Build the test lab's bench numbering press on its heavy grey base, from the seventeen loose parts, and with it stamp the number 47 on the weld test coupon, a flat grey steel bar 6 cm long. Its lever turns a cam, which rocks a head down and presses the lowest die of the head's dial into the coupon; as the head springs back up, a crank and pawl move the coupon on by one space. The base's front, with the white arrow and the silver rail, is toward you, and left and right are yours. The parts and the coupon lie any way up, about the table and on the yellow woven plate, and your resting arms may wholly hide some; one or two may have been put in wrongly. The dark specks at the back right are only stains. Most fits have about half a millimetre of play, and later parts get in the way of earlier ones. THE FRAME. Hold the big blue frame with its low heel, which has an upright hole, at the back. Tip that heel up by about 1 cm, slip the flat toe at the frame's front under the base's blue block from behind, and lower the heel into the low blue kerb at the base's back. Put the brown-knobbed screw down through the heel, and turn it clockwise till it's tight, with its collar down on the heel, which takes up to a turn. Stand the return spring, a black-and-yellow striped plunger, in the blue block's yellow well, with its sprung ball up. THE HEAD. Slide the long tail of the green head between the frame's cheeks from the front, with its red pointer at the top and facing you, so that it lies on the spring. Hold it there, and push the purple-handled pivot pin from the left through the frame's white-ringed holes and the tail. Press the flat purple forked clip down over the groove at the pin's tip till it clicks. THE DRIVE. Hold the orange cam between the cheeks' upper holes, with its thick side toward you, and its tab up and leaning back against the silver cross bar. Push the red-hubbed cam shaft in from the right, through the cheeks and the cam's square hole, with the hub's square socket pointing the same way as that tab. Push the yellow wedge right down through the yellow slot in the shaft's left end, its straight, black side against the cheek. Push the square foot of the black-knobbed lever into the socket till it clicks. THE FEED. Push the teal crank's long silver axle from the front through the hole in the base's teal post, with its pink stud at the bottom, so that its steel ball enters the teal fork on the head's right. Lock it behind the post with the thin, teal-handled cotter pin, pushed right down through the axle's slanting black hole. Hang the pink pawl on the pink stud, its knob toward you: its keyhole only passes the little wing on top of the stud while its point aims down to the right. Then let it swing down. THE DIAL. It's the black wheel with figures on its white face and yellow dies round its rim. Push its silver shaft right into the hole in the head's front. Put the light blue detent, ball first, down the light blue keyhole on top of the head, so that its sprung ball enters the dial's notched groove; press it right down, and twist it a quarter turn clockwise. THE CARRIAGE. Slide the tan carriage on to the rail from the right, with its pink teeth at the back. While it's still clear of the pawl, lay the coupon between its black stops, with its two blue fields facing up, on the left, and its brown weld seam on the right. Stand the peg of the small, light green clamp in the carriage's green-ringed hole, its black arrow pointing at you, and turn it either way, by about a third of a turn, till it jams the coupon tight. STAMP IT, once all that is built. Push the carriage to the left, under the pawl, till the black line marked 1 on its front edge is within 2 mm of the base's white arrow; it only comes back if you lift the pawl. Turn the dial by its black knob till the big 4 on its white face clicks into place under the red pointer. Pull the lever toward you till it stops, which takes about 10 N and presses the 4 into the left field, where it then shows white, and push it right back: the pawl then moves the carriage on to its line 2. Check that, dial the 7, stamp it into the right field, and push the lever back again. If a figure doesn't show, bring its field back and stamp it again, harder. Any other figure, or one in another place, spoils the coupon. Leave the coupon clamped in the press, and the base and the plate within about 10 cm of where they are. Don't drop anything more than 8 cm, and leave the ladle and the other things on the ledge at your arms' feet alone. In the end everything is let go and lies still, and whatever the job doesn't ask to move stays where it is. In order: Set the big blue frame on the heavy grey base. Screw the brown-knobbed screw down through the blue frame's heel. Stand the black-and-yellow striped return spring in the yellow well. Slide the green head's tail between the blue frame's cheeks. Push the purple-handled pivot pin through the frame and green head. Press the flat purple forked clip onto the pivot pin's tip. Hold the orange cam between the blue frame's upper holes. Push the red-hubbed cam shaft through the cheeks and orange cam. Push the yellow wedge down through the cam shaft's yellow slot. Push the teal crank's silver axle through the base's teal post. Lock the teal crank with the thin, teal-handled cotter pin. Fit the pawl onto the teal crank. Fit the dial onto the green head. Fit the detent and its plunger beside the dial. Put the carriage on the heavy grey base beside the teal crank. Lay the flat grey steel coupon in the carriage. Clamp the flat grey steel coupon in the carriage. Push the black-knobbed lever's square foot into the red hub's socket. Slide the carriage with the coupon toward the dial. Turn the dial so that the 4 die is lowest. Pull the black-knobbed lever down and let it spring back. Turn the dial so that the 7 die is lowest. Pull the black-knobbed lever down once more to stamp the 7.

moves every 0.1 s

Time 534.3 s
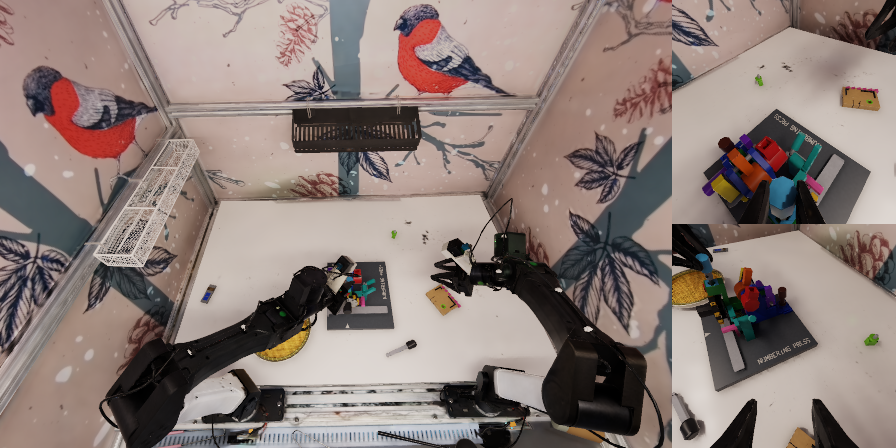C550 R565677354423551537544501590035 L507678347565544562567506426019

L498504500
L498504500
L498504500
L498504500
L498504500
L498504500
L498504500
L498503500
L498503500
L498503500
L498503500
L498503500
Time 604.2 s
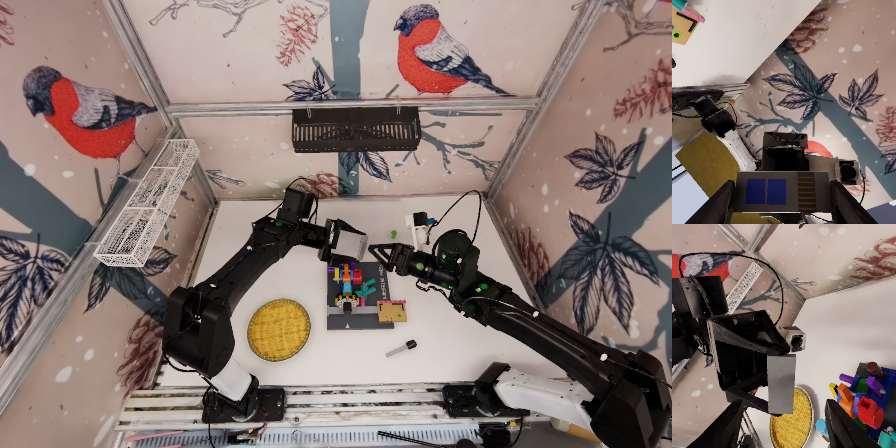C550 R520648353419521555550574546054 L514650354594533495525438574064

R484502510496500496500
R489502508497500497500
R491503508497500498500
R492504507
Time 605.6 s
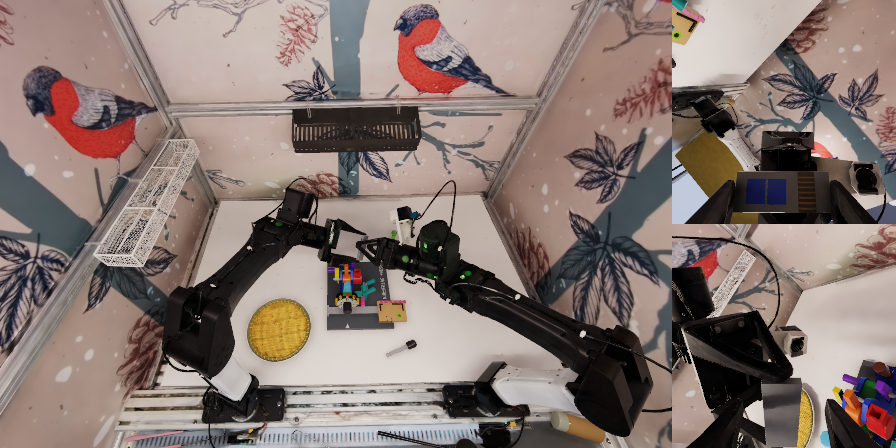C550 R514650357419527553553574543054 L514650354594533495525438574064

R497499504
R498499503
R499498502
R500498501
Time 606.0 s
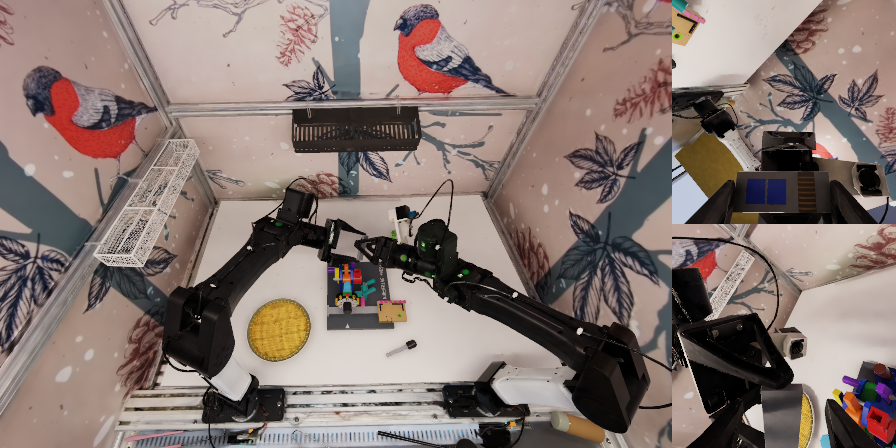C550 R514650357420527553553573542054 L514650354594533495525438574064

hold
hold
hold
R500499500500499500460
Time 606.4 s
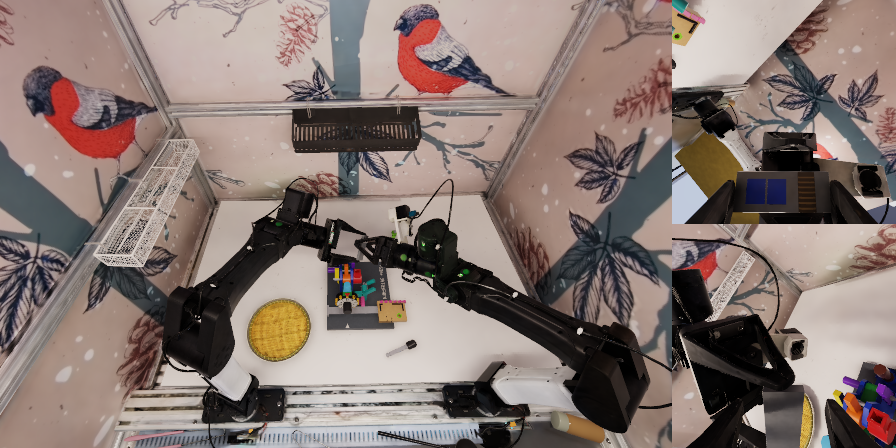C550 R513650357420527553553573542045 L514650354594533495525438574064

R500500500500499500460
R500499500500500500465
R500500500500500500478
R500500500500500500478
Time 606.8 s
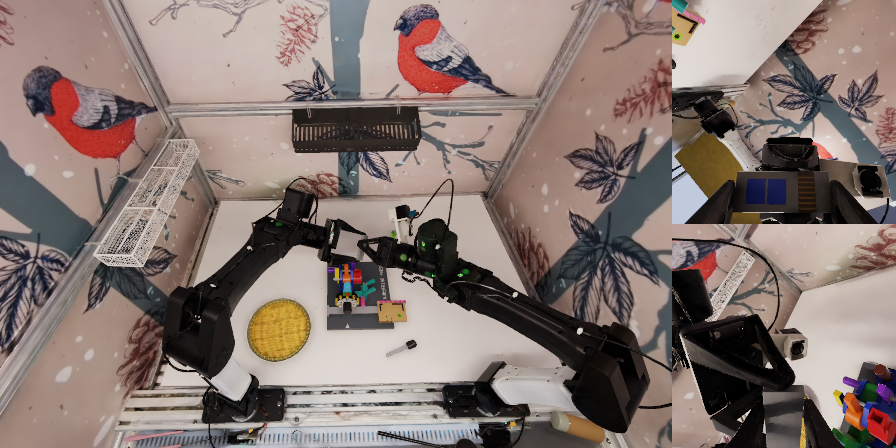C550 R513650357420527553553573542024 L514650354594533495525438574064

R500500500500500500478
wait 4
L500499500501500500514
L500499500501500500511
L500499500500500500510
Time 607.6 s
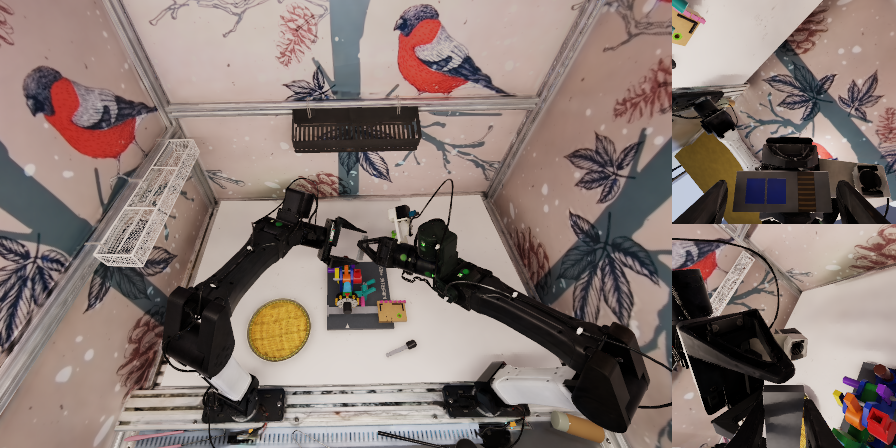C550 R513650357420527553553573542024 L514650354594533495525438574075

hold
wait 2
L493497500
L486495501
L482493500
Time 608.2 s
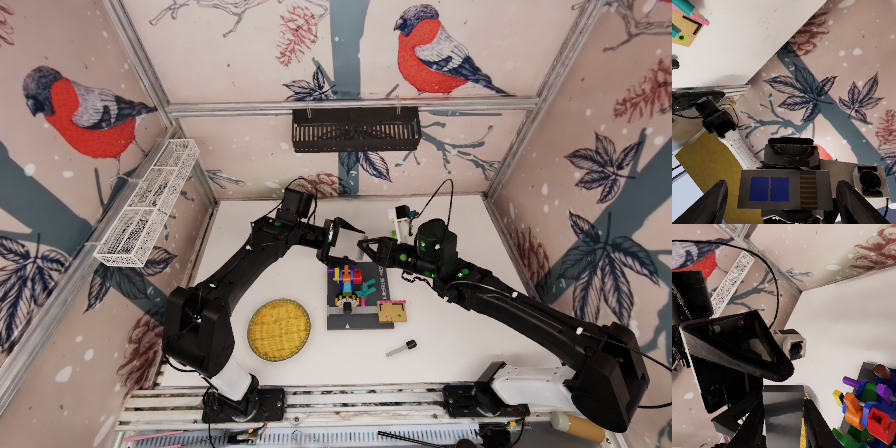C550 R513650357420527553553573542024 L512651354594534496525439575075

L481490500
L484490497
L490492494500503498500
L492493493500503498500
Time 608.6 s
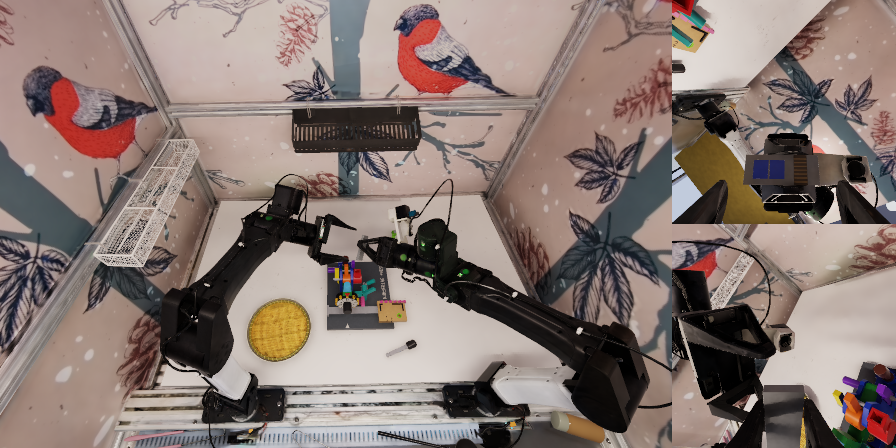C550 R513650357420527553553573542024 L508649356594535498525438575075

L492492494500503498500
L491490495500503498500
L490489496501502497500
L490491496500502497500
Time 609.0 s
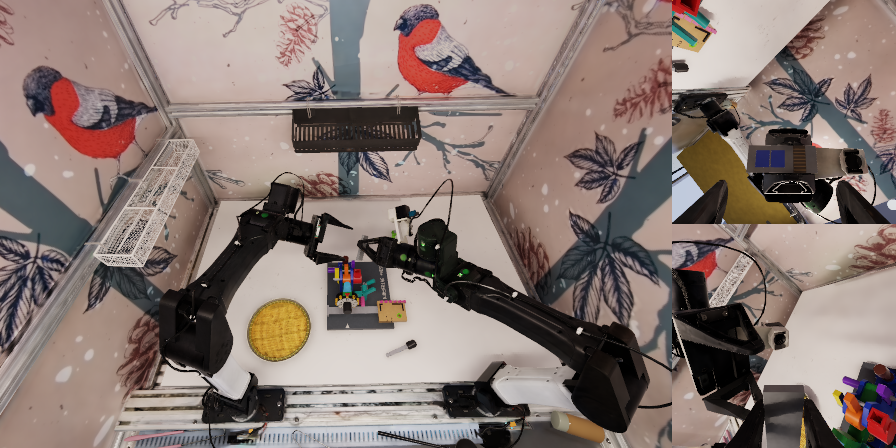C550 R513650357420527553553573542024 L505648355594535497525438574075

L493494495499502497500
L496494495499503498500
L499494495500503498500
L499493496500503497500
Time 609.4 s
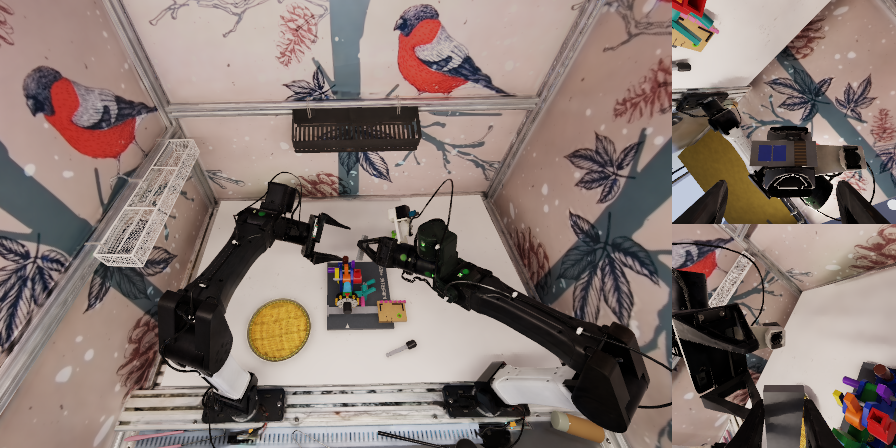C550 R513650357420527553553573542024 L504648355594535497526438574075

L499496497500502497500
L500496497499502497500
L500497498
L500498498
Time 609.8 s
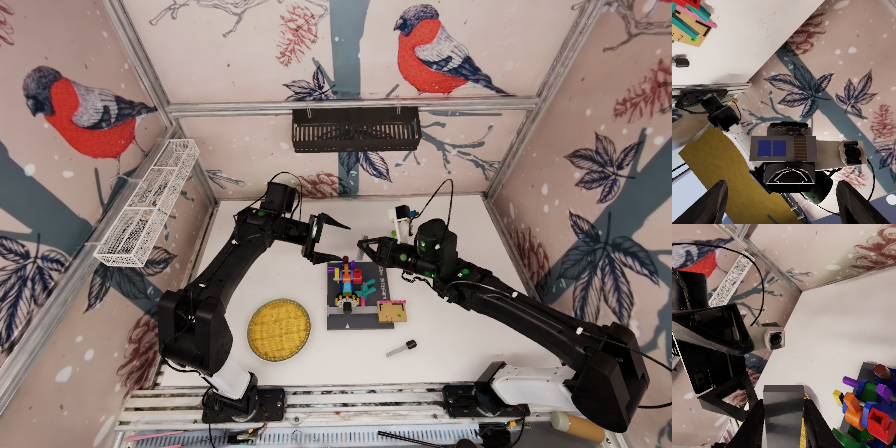C550 R513650357420527553553573542024 L504647354594533496525438574075

hold
hold
hold
hold
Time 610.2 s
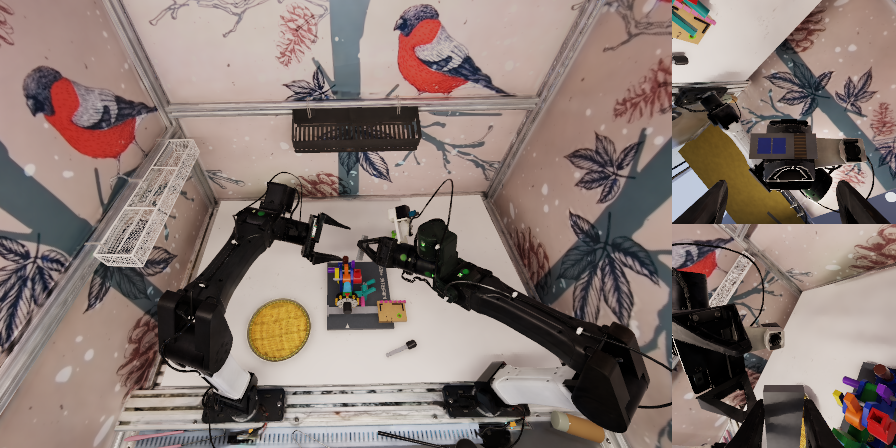C550 R513650357420527553553573542024 L504646354594532495525438574075

R500500500501493503490 L500501500508500500465
R499500500503486505490 L500501500516500498465
R497500498504480507490 L500502500522501498481
R494503496505475508490 L501503500526501497500
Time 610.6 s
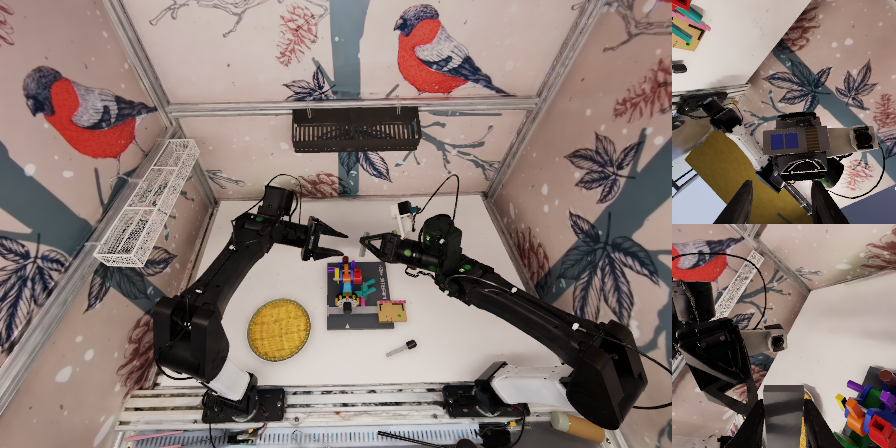C550 R514649359414523546546576547024 L504646353595531497525429566040

R491504490506471508490 L502503503529500497500
R491504488507469509490 L502505504530500498500
R492502486508468510490 L502504505531499498500
R493501485508468511490 L502502507533499498500
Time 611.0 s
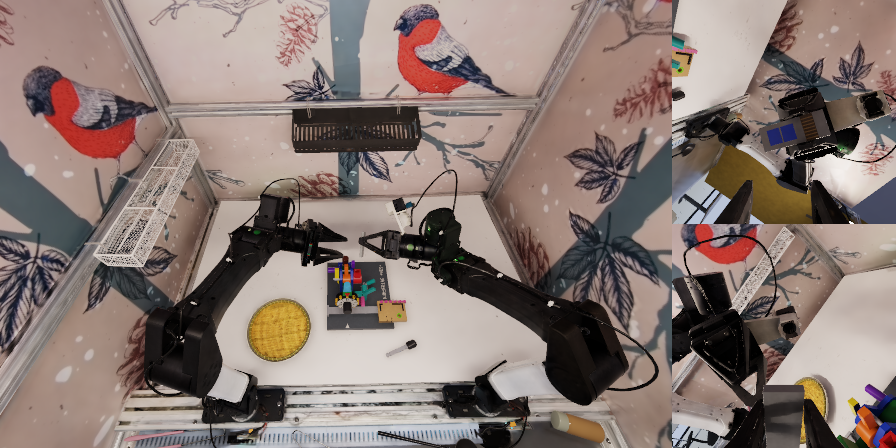C550 R513651360404514525526577558024 L503648352596527503522415547039

R495498485509468511490 L502503507533499498500
R496495485509468511490 L503503507533498498500
R497492486508475509490 L504503506533498498500
R499493487505483506490 L504502505533498498500
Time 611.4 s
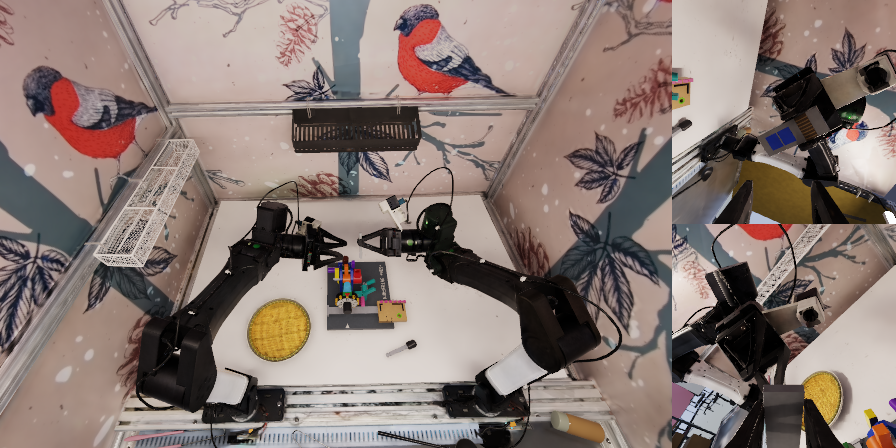C550 R511651359400503502503575566024 L503650351597523508520405524039

R500495487503490503490 L504500506534498497500
R501499492501494501490 L503499507535498497500
R501502496499496500490 L503499506535498497500
R501503497499497500490 L503498506535498497500
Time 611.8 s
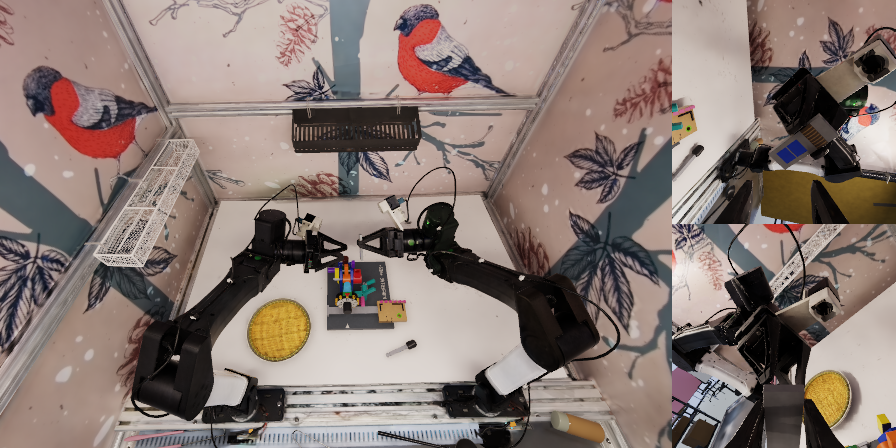C550 R511649356400501496497572569024 L503652351598517511517402499039

R501504499 L503497505535498496500
R501505500 L503496504535497496500
R500505501 L503495504535497496500
R500505501 L502494504536497495500
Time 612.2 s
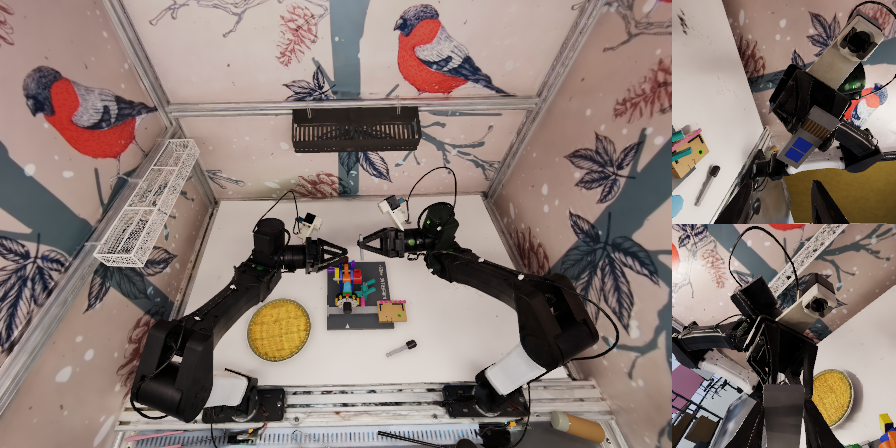C550 R511649356400500494496572569024 L504654351598512513515404477039

R500504501 L502492504536497495500
R500503501 L502494504536497495500
R500503500 L502494505535497495500
R500502500 L502497505534497495500
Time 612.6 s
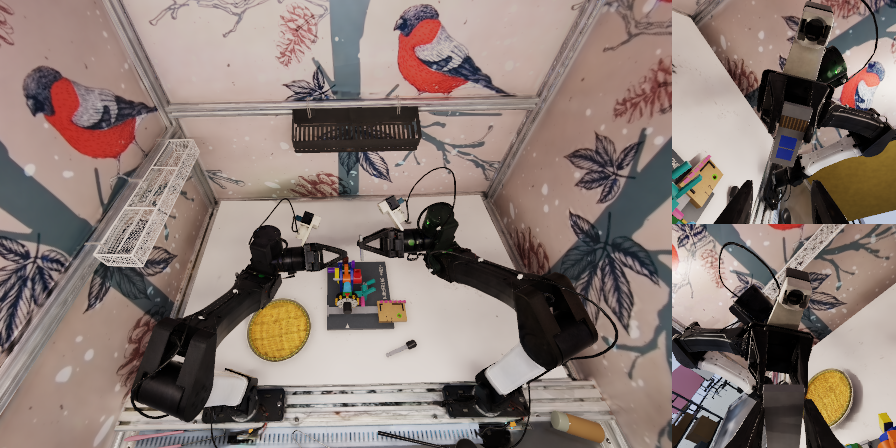C550 R511649356400501494496573569024 L504652351599503514510416447039

L503499505525497496500
L502500505517497497500
R500502500 L502498504511497498500
L502500504508497499500
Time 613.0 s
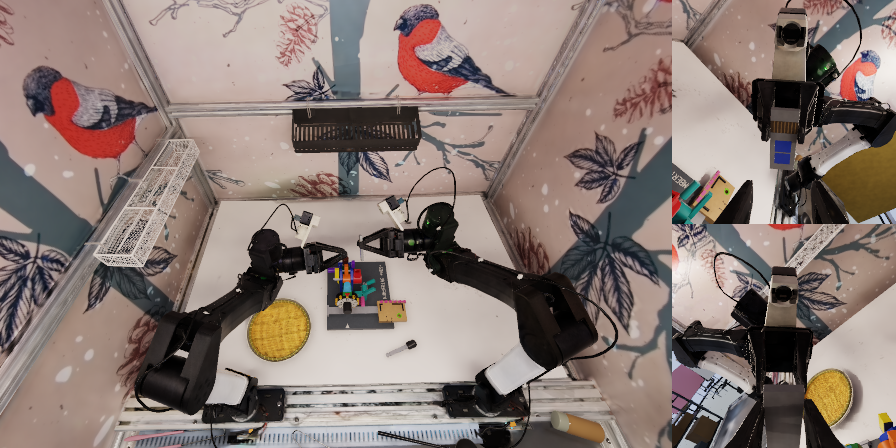C550 R511649356400501494496573569024 L504651351599498514508424435039

L502503504505497499500
L502503504504497499500
L502504504503497499500
L501503504502497500500
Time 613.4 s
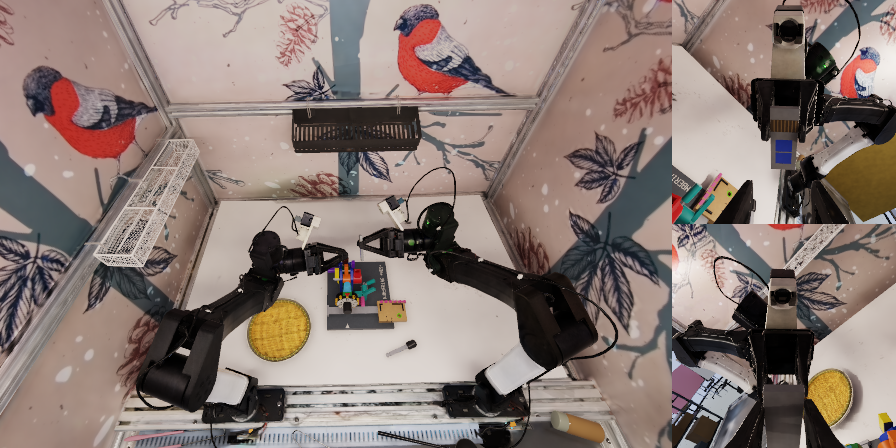C550 R511649356400501494496573569024 L504652351599498514508426433039

L500501503
L500499503
hold
hold
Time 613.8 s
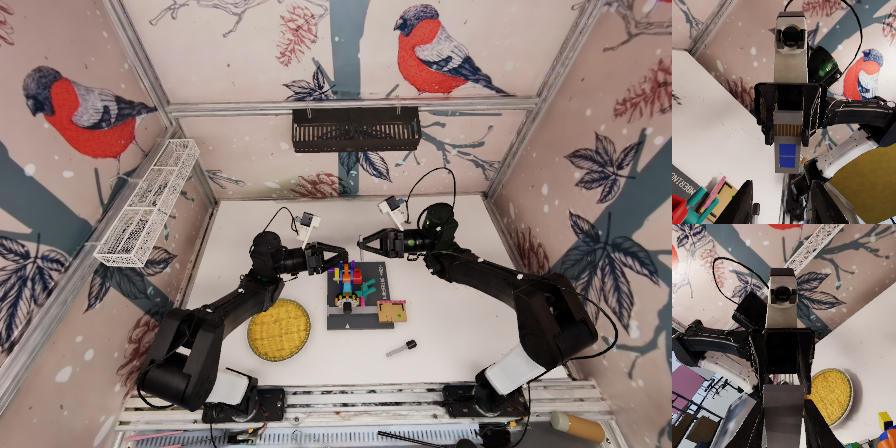C550 R511650356400501494496573568024 L504652352599497517510427432039

hold
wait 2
L505500499499502500500
L511500499500503500500
L516499499500504500500
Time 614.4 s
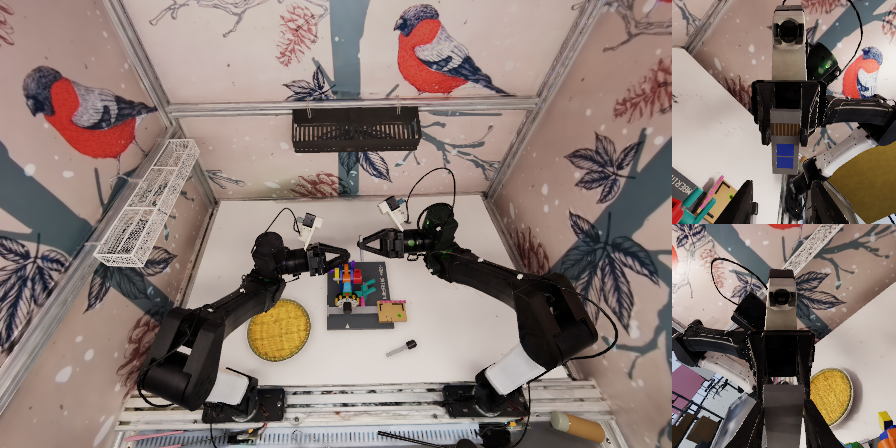C550 R511650356400501494496573568024 L506653351599498515508427432039

L517498501500504500500
L512494504501503499500
L510492505
L509493505501502499500
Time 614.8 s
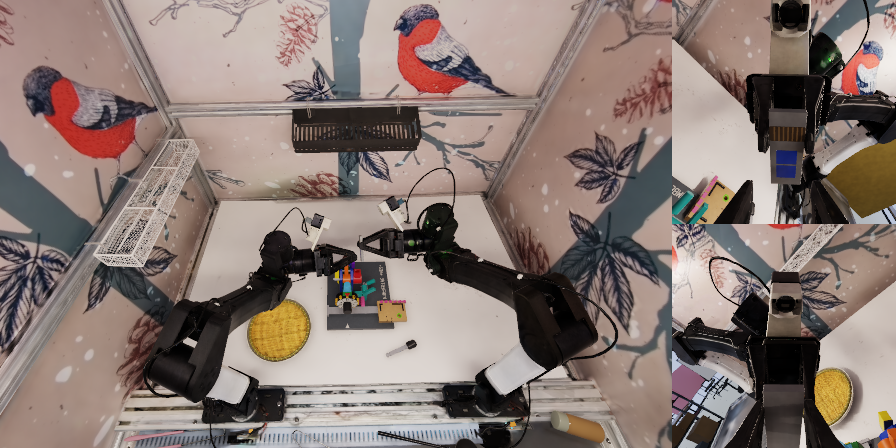C550 R511650356400501494496573568024 L510654350599498511506426433039

L509492504
L509492505502502499500
L509493504502503499500
L510493504501503499500
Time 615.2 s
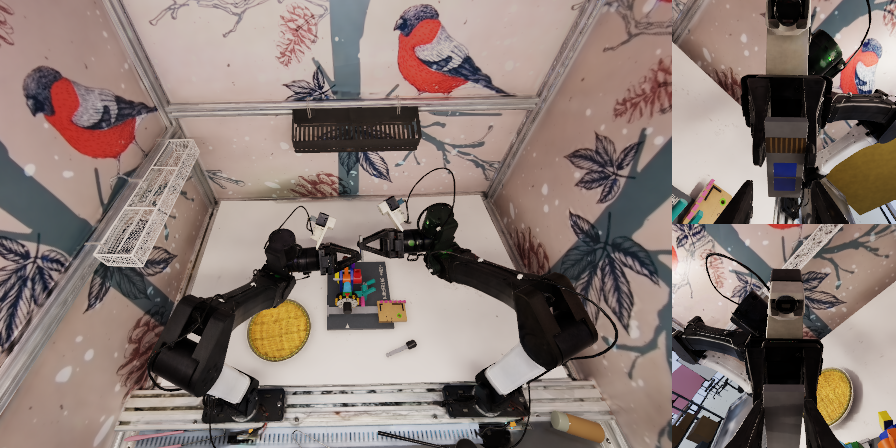C550 R511650356400501494496573568024 L513654351600498509505426433039

L508493504
L505493503
L502493503
L501493503
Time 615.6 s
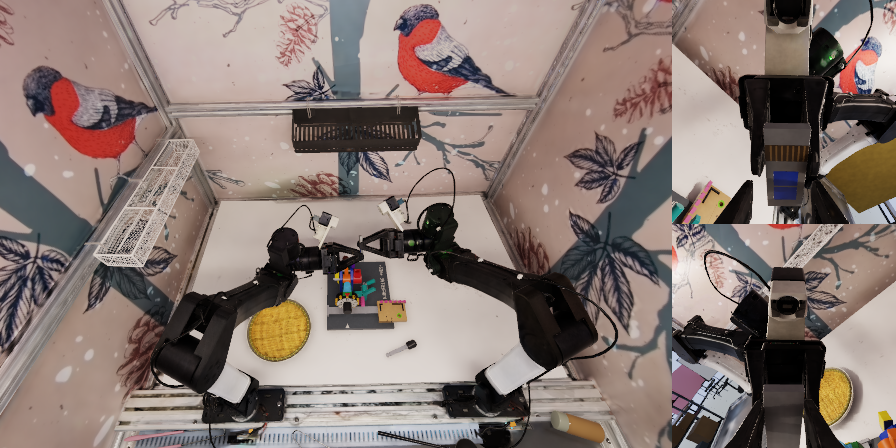C550 R511650356400501494496573568024 L514654351600498508504426433039

L501493503
L501493503
L501494502
L501497501
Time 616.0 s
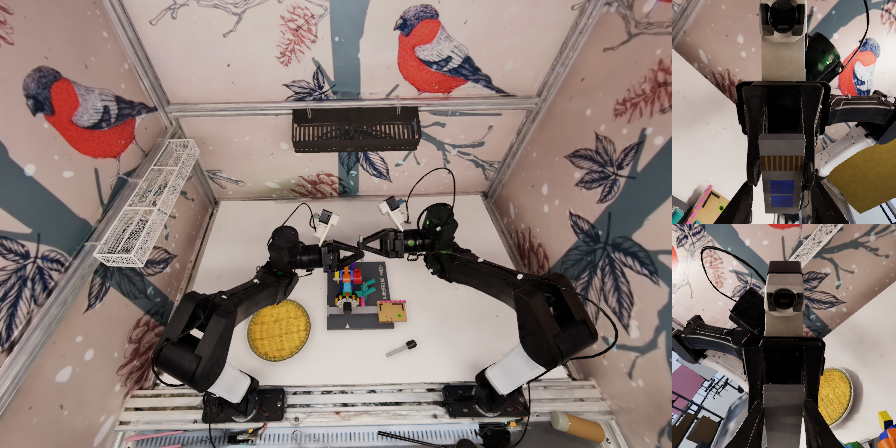C550 R511650356400501494496573568024 L515652352600497508503427432039

hold
hold
L500499500500500500461
L500499500500500500461
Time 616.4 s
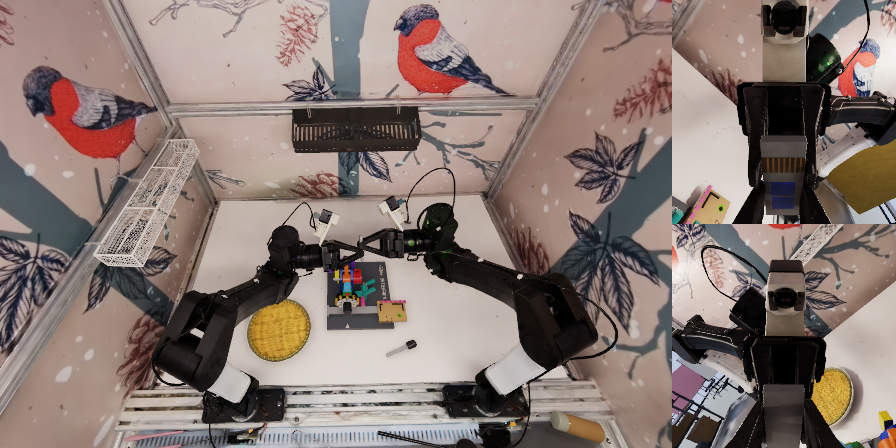C550 R511650356400501494496573568024 L515652352600497508503427432024

L500499500501500500477
L500499500501500500477
L500499500501500500477
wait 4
R500500500500500500514
R500500500500500500511
R500500500500500500510
